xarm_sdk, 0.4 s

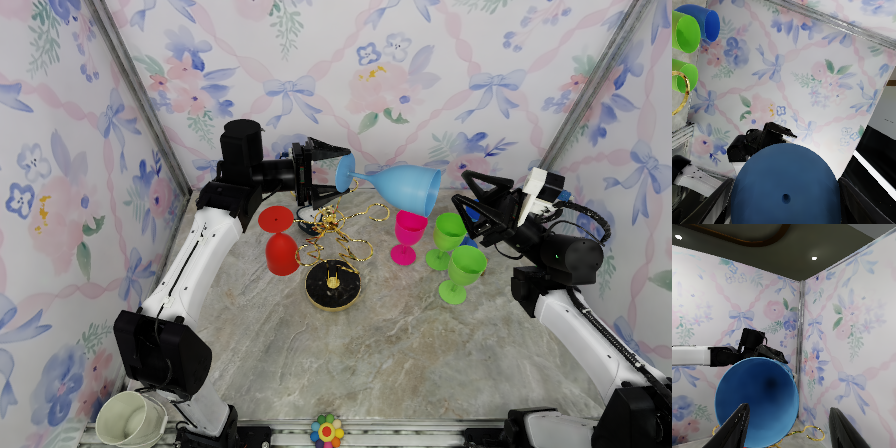R 312 -147 467, 39 81 44, 89 -45 2, 59. L 386 57 437, 18 -98 -7, 31 -1 95, 73. Camera -110 62 902, 62 1 -78, 1 -100 -1
right.set_servo_cartesian([312.2, -147.3, 466.8, 2.1, -63.7, -118.4])
right.set_gripper_position(539)
left.set_servo_cartesian([386.0, 56.7, 436.8, 94.4, 17.8, 11.5])
left.set_gripper_position(673)

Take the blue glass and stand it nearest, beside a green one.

right.set_servo_cartesian([319.3, -148.3, 470.3, -1.7, -62.7, -116.0])
right.set_gripper_position(547)
left.set_servo_cartesian([387.2, 61.0, 436.3, 94.5, 18.5, 11.7])
left.set_gripper_position(580)
